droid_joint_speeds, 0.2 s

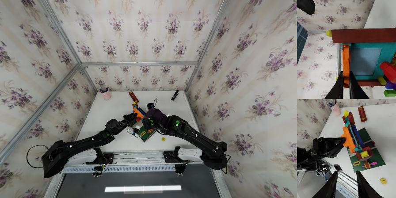R joints 60 66 81 -62 10 41, 168 -60 308, 50 51 -70, 38 -85 -36, 36. L joints -49 65 27 39 -1 91, 248 16 253, 66 -75 0, 2 2 -100, 9. Camera -128 -71 883, 65 -1 -76, -2 -100 0

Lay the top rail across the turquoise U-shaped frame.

[0.00, 0.00, 0.00, 0.00, 0.00, 0.00, 0.57, 0.00, 0.10, 0.04, 0.06, 0.00, 0.00, 1.00]
